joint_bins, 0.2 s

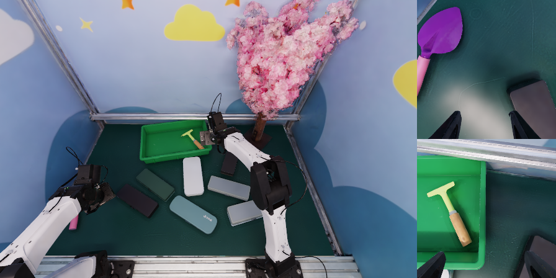R joints 26 123 105 -29 8 10, 537 -92 129, 66 14 -74, 19 -98 -2, 91. L joints 6 66 41 -42 -14 -31, 242 369 83, 34 27 -90, 64 -77 1, 59. Camera -58 -57 808, 65 -2 -76, -1 -100 1

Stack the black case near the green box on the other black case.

125 117 110 131 137 140 254 161 122 121 140 147 172 162
